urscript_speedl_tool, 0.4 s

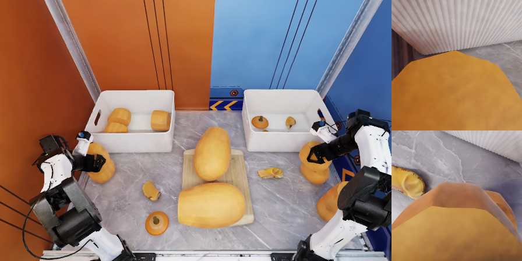R 480 710 472, -19 95 25, 92 9 38, 89. L -429 746 484, 11 78 62, 98 0 -17, 93. Camera 873, 0 76 65, 100 1 0

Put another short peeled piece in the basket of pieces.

speedl(in_tool([0.057, -0.101, -0.008, 0.05, 0.01, -0.03]), a=5) # right
rq_move(96) # right
speedl(in_tool([0.000, 0.000, 0.000, 0.00, 0.00, 0.00]), a=5) # left
rq_move(0) # left
